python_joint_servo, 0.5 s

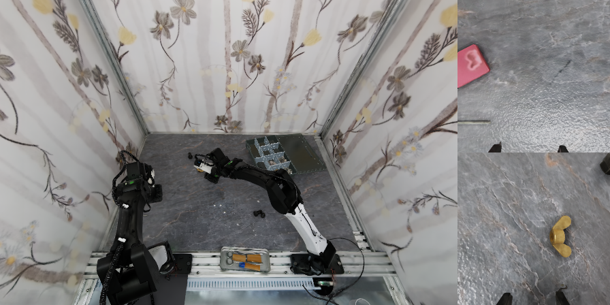R joints 46 141 114 -24 -10 -26, 409 169 42, 30 57 -77, 94 -30 15, 28. L joints 20 64 50 -55 5 8, 237 376 137, 37 5 -93, 17 -98 1, 40. Camera -130 69 884, 63 -1 -77, 0 -100 2
right.servo_j([0.803, 2.467, 1.996, -0.412, -0.170, -0.445])
right.gripper.move(0.028)
left.servo_j([0.356, 1.124, 0.880, -0.952, 0.093, 0.133])
left.gripper.move(0.040)

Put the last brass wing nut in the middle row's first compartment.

right.servo_j([0.802, 2.462, 2.005, -0.352, -0.143, -0.423])
right.gripper.move(0.027)
